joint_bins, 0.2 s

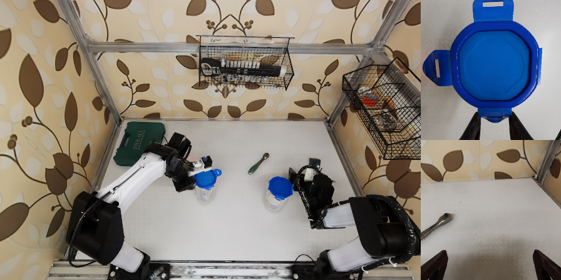R joints 3 89 14 54 7 3, 363 -305 93, 94 -7 -34, -8 -100 -1, 95. L joints -24 87 68 -57 12 40, 275 145 143, 14 -30 -94, -91 -41 0, 33. Camera -134 67 885, 64 1 -77, 1 -100 0

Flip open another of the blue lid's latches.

128 128 128 128 128 128 255 125 147 154 106 115 145 69
